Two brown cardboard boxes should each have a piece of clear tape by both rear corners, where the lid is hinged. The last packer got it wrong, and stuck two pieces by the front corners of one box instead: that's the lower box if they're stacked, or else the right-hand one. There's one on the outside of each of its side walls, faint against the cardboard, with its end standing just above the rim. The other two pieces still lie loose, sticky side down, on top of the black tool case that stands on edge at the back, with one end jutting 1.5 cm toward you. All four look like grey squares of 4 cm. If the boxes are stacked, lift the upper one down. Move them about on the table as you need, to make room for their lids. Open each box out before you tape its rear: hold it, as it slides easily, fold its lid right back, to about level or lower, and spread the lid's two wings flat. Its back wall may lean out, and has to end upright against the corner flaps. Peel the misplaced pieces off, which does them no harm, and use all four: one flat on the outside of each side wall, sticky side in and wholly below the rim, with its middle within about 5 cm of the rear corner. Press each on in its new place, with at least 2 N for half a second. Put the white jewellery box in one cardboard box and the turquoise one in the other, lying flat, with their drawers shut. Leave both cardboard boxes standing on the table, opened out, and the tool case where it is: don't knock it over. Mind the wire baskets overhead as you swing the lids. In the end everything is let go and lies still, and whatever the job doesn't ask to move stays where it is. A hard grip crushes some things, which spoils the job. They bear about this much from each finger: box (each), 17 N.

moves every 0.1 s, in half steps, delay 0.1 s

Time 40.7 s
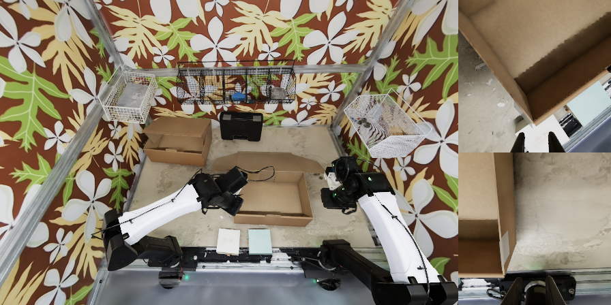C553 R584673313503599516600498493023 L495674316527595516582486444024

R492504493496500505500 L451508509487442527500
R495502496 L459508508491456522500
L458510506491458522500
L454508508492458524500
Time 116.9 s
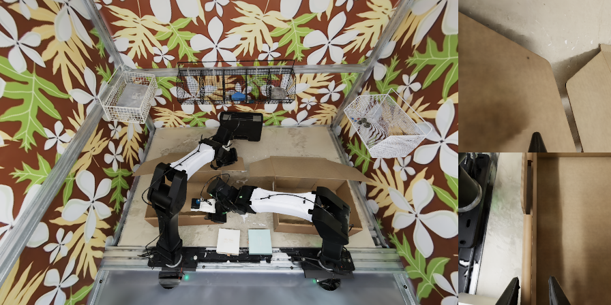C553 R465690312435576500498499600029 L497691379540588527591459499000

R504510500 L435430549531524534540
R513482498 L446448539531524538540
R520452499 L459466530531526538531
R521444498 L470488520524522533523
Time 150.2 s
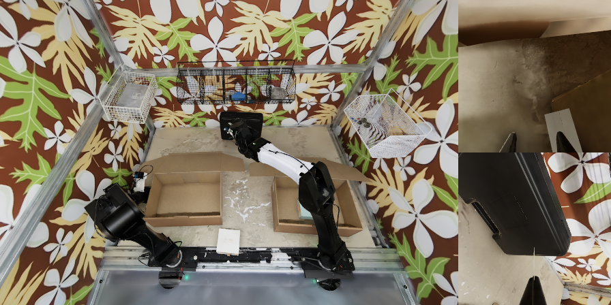C553 R513665403513548587553423535000 L395711355527565571596480481038

R489520416466534535500 L536500504500516487500
R486532415464534534500 L538500503500516487500
R483548414460532532500 L539500502500516487500
R480550412458530533500 L535500502498514487500
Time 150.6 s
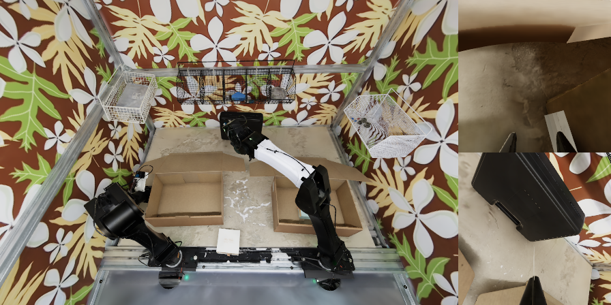C553 R509664394514561578572440535000 L398711356533563570594477476038

R479544410458530533500 L528500502499510489500
R480538409460530532500 L522498500498508492500
R479532410461530533500 L522498500499506494500
R479534410460528532500 L521498501499506494500
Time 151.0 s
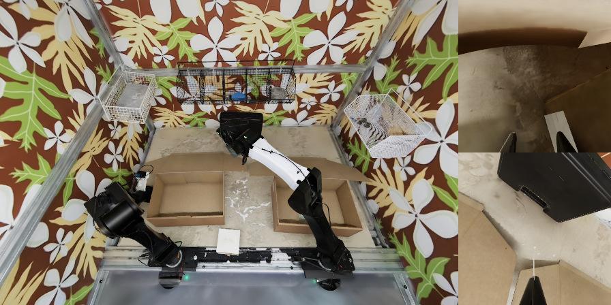C553 R504667384509575565586461533000 L399711356536563569593475474038

R477532411460528532500 L521500501499506494500
R474530410460528532500 L516500501500504496500
R474530410460528532500 L509500500
R472528411461528533500 L504500500
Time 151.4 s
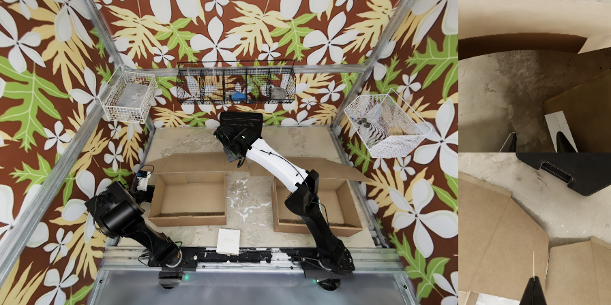C553 R499669373501586551595483526000 L401711356538562568592473472038

R472524411461528533500
R474518414464528532500
R480502421470524529500
R482484430478522527500
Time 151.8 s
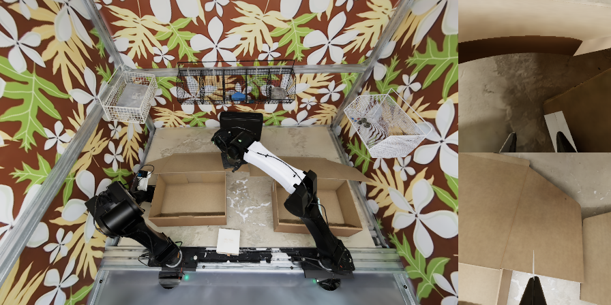C553 R495677363494594535599501515000 L401711356539562568592473472038

R490472449487516522500
R490470458489514519500
R492476462490510516500
R494480462491510513500
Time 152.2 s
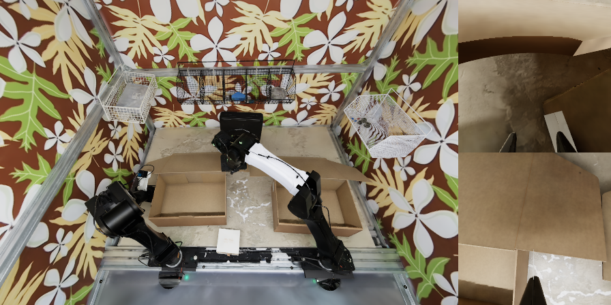C553 R493676359488595530599511507000 L401711356539562568592473472038

R495482460492508511500
R494478462493508513500
R494476462493508513500
R496476466495506512500
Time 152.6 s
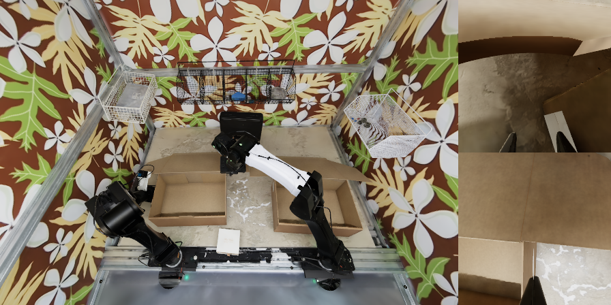C553 R491677356483595526599517502000 L401711356539562568592473472038

R499476471497504508500
R502476477498502505500
R503476480
R506476481
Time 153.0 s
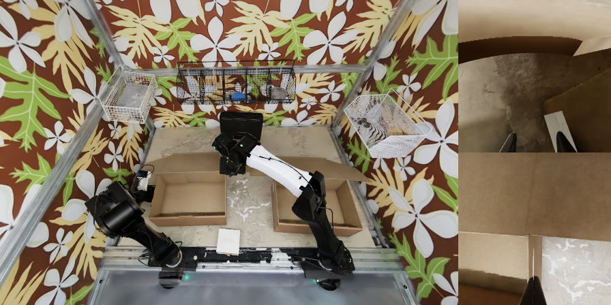C553 R490677354480595524598520500000 L401711356539562568592473472038

R507478483
R507478483
R507480483
R508488485
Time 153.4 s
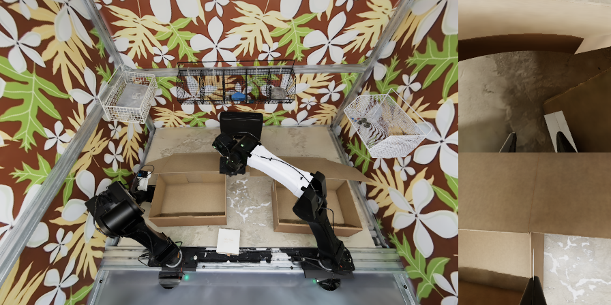C553 R490674353479594525598522500000 L401711356539562568592473472038

R509498491
R507508496
R504508500
R502506504
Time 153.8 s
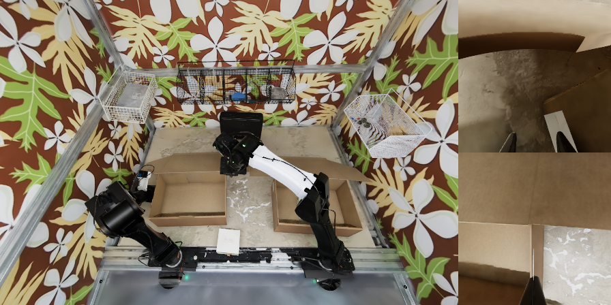C553 R490673352479595524598521500000 L401711356539562568592473472038

R502504504
R500504504
R500504504
R500504504
R500504504
R499504503
R499504503
R499502503
R499504503
R499502503
R504532503492500506500
R506562504484498513500
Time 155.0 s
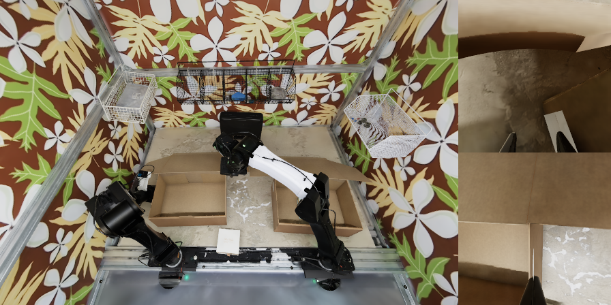C553 R491674352480595524598521500000 L401711356539562568592473472038

R504562500482498514500
R498544510487498522500
R483528515493496530500
R479532515497494529500
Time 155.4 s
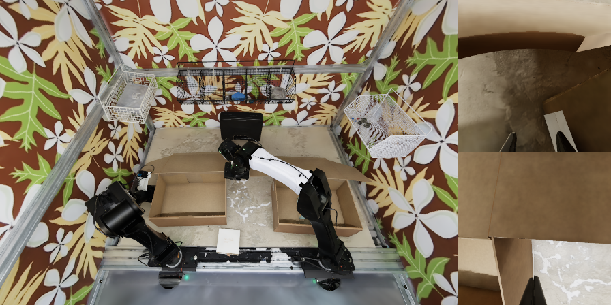C553 R494688352480597515598521496000 L401711356539562568592473472038

R474530520501494529500
R472506519506494524500
R475490513506494520500
R470476507506494520500
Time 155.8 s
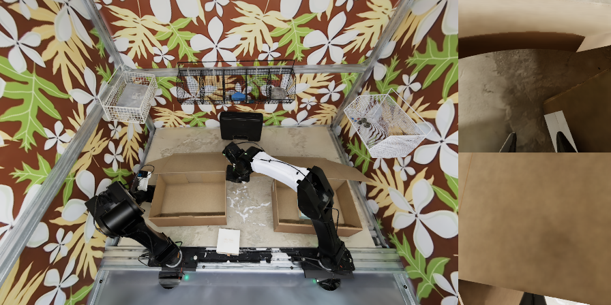C553 R493696354473595513596528495000 L401711356539562568592473472038

R468478503502494521500
R466480499500494522500
R465480498501496524500
R473482496501496520500
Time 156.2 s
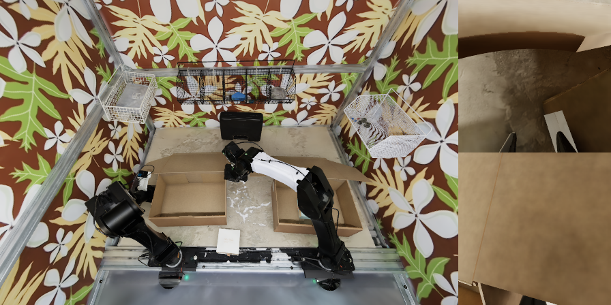C553 R489696355465593514593535497000 L401711356539562568592473472038

R480480497501498515500
R486472498502498513500
R488472499501498511500
R495474498501498506514
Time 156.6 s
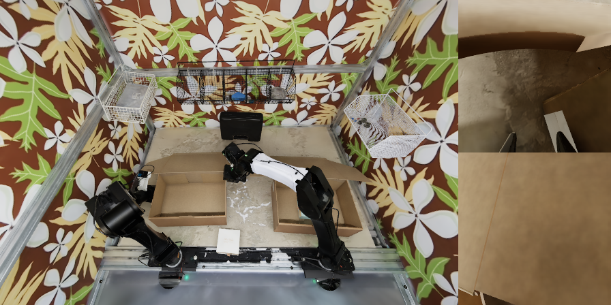C553 R488697355463592514593537497000 L401711356539562568592473472038

R499476498501498502512
R499478498501498502509
R499476498
R500454500504500495500
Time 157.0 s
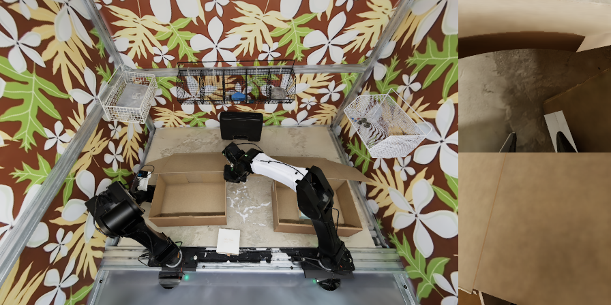C553 R489697355464592513593537497012 L401711356539562568592473472038

R499430498508502489500
R500414500512504480500
R501424493512504471500
R500452487513504460520
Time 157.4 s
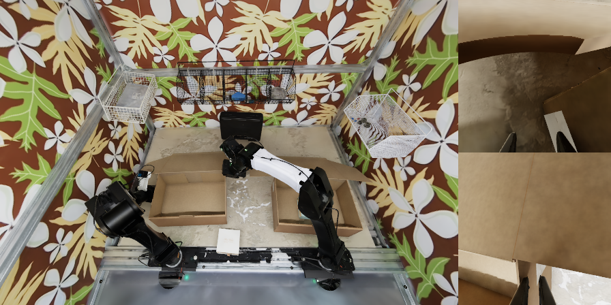C553 R487682357467592521594534499012 L401711356539562568592473472038

R503484483514506448520
R511520483514508439510
R517532485516510434500
R528532488511508447500
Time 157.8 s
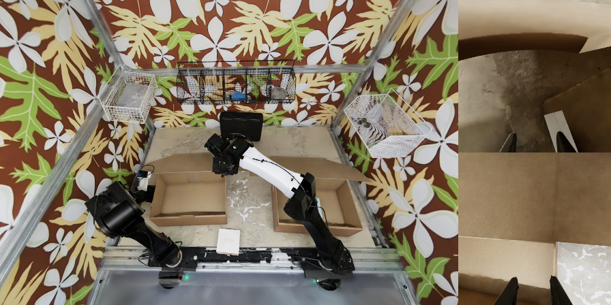C553 R482677356481593531598520501031 L401711356539562568592473472038

R537526490505508461500
R548550489499506471500
R534566496500506482500
R521574501502504490500
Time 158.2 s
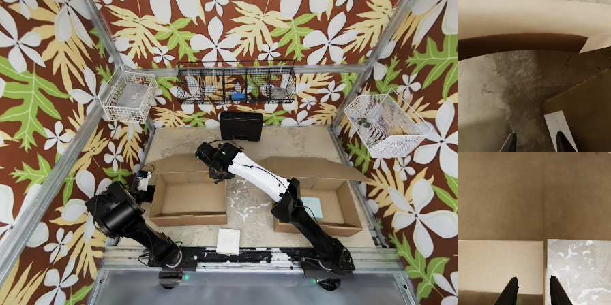C553 R484684354499595532600501499031 L401711356539562568592473472038

R498546514509504504500
R488520520513502512500
R489506519513502512500
R492502515512502510500
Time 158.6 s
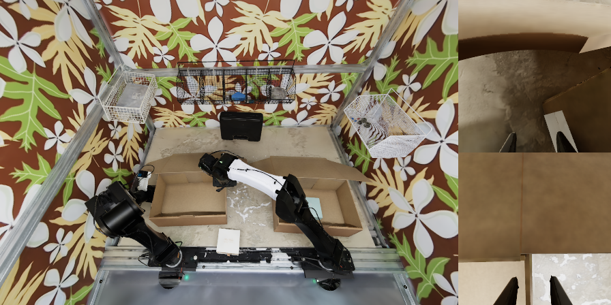C553 R486698353503595530600497499031 L401711356539562568592473472038

R496502513510502506500
R499500512509502504500
R501498511506502504500
R502496508505502502500
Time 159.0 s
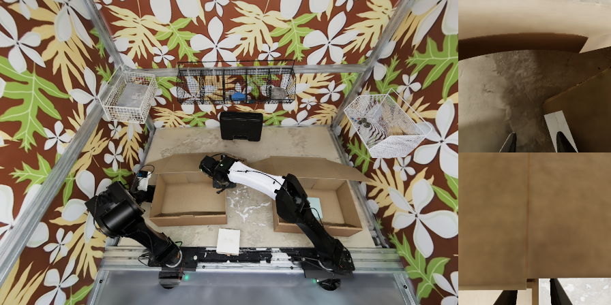C553 R485702353501595532600499499031 L401711356539562568592473472038

R504494507505502502500
R504492507505502502500
R504492507
R504494507
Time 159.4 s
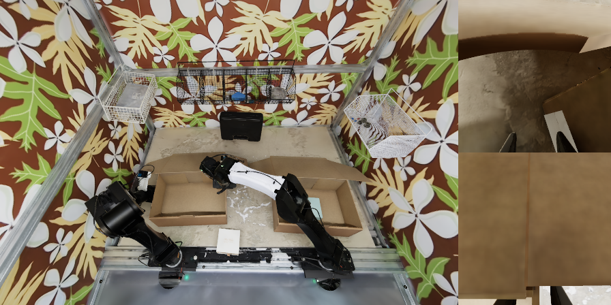C553 R485702353501595532600500499031 L401711356539562568592473472038

R504494507
R504494507504502500474
R504494507504502500474
R496496506504502503488
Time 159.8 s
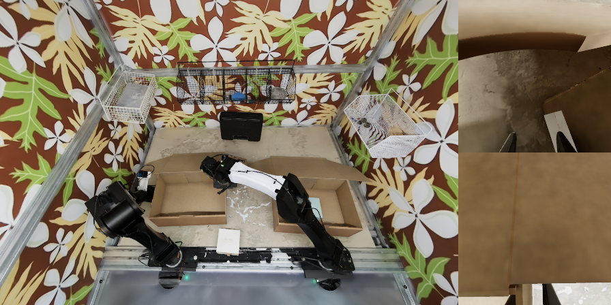C553 R486700354501594533600500499005 L401711356538562568592473472038

R500504504
R500504504
R500502504
R500502504502502499506
R499502503
hold
R500502504
R506502504
R511502503
R510502502
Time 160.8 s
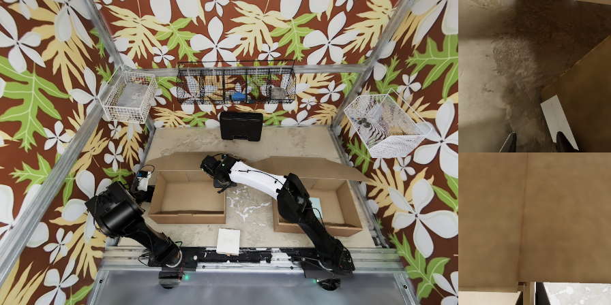C553 R486700354500594534600500498005 L401711356539562568592473472038

R507502501
R507504501
R507504501
R506504499
R506504499
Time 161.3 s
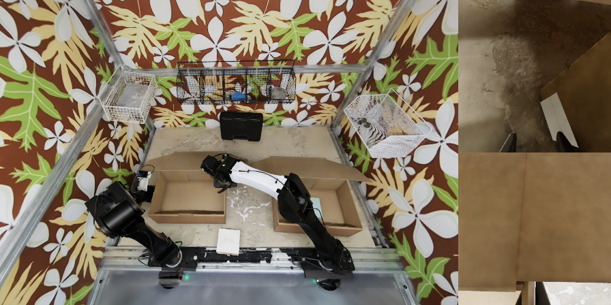C553 R486700354500594534600501497005 L401711356539562568592473472038

R504504500
R504504500
R504504500
R504504500
R504504500
R504504500
R504504500
R504502500501498497514 L496500500
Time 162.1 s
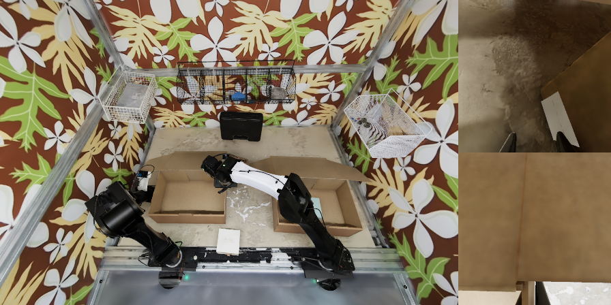C553 R486700354500594534600501497005 L401711356539562568592473472038

R504502500 L491500500
R501500497497498499496 L491500500
R496496493494498501490 L494500501
R497500490492498502500 L497502511507508505496
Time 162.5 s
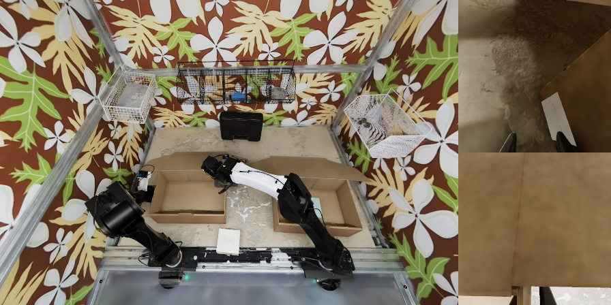C553 R487700356501593538600500498009 L401711356539562568592473472038

R501506488491500500500 L497506520516514510500
R499504489492500502500 L497508529522520516500
R499504489494500501500 L495510534528524519500
R500504491494500501500 L495502530523518518500
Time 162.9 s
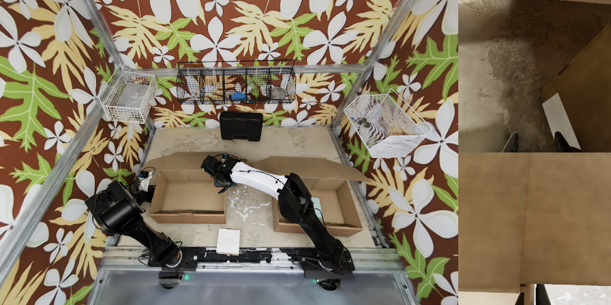C553 R487700356501593537600500498006 L402713357542559569591477465034

R498504492 L489496523518512513500
R498504492 L496494518512508510500
R497504495 L502496513508504507500
R498504496 L507498510505504506500
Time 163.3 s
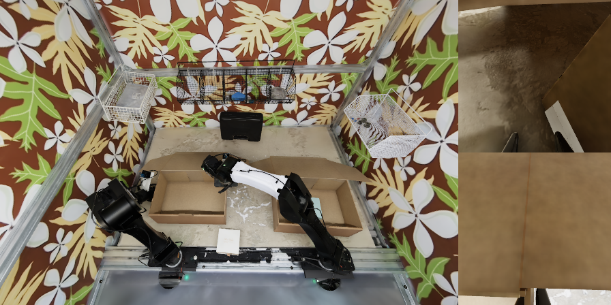C553 R487700355501594535600500498006 L402712359542557571590483460034

L513500507505502504500
L517502503
L521500501
R496502502 L522500500
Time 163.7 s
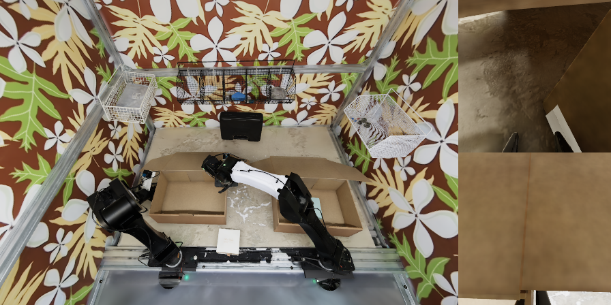C553 R488700354502594534600499497006 L404712360542556572590486459034

R496502502 L524500499
R493500504 L520500499
R488500504 L517500498
R488500504 L517502498
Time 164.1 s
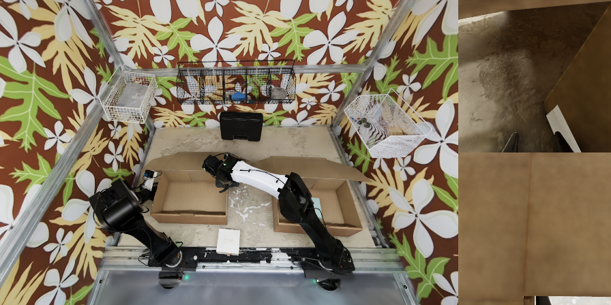C553 R489701354503594533600498497006 L405712360540556572591488459034

R488500504 L517500498
R488500504 L516500496
R488500504 L516502496
R490500503 L516502496
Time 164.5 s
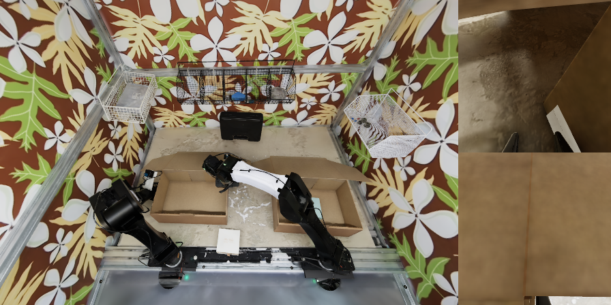C553 R489701354503594533600498497006 L405712361539557572591488460034

R490500503 L516502496497504495500
R490500503 L514502497497504495500
R491500505 L513502495497504495500
R491500505 L512500496
R491500505 L512500496
R490500503 L512500496499502494500
R491500505 L512500496
R490500503 L512500496
R490500503 L512500496
R491500505 L512500496
R491500505 L512500496
R490500503 L512500496
R490500503 L512500496
R491500505 L512500496
R488500504 L514500497499506494500
R484500504 L519500497500510491500
R482500505 L521500498499512489500
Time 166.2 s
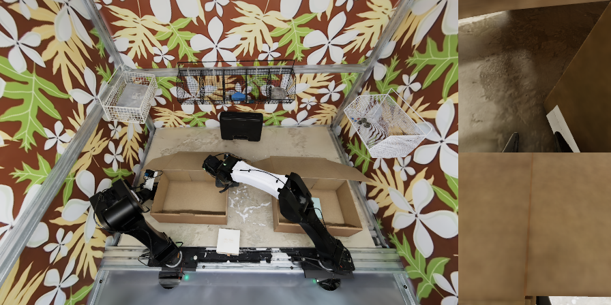C553 R489701354503594533600498497006 L405712361539557572591489460033

R479498504 L524502499497514486500
R476498506 L529502499498516483500
R473498505 L532504497499518480500
R475498504503498505500 L536502495501518479500
